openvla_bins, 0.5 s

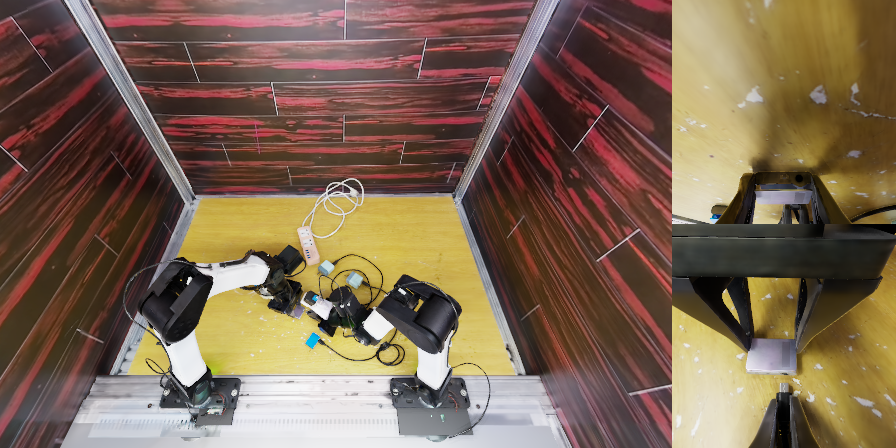R -73 284 899, -75 12 65, 39 -72 58, 10. L -132 271 905, 25 69 67, 41 -71 58, 39. Camera 891, -1 -63 -78

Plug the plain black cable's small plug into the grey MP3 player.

124 125 130 128 128 128 7 128 128 128 128 128 128 87
